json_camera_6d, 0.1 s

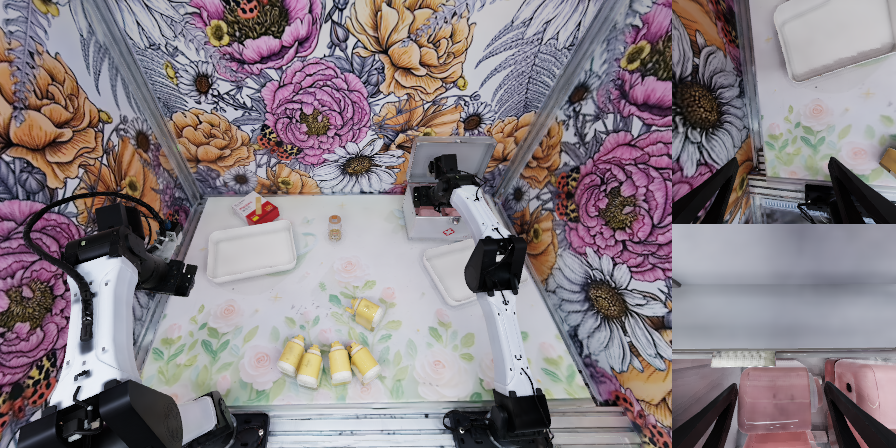R 319 -82 1008, -1 8 100, 100 0 1, 88. L -373 129 648, -15 37 92, 98 15 9, 93. Camera 798, 0 -65 -76
{"right": {"position": [0.319, -0.082, 1.008], "rotation": [0.003, -0.997, 0.081, 1.000, 0.003, 0.005], "gripper": 0.088}, "left": {"position": [-0.373, 0.129, 0.648], "rotation": [0.105, -0.916, 0.387, 0.984, 0.152, 0.095], "gripper": 0.093}}

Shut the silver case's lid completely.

{"right": {"position": [0.320, -0.082, 1.009], "rotation": [0.003, -0.997, 0.083, 1.000, 0.003, 0.005], "gripper": 0.092}, "left": {"position": [-0.373, 0.129, 0.648], "rotation": [0.104, -0.916, 0.387, 0.984, 0.151, 0.095], "gripper": 0.093}}
